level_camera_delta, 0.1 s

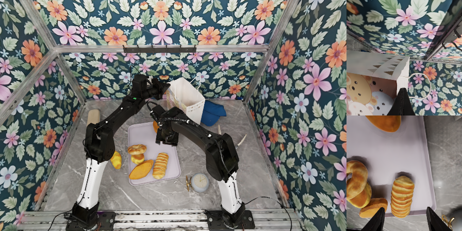R -36 762 442, -12 99 7, 99 13 -8, 58. L -29 620 724, 77 16 62, 13 -99 9, 0. Camera 893, 0 77 63, 100 0 0

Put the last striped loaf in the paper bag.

R495513490489507496501 L499509503498499501500
